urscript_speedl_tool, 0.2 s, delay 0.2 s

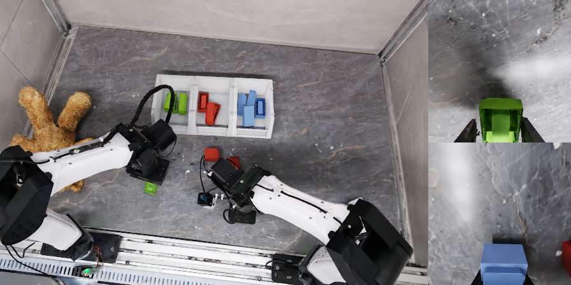R 87 847 160, 0 100 0, 12 0 99, 31. L -162 847 255, 0 100 -1, 95 0 -30, 43. Camera 878, 1 92 39, 100 -2 0

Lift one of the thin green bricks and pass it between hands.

speedl(in_tool([0.008, -0.002, 0.034, 0.00, 0.00, 0.00]), a=5) # right
rq_move(206) # right
speedl(in_tool([-0.001, 0.000, 0.002, 0.00, 0.00, 0.00]), a=5) # left
rq_move(206) # left
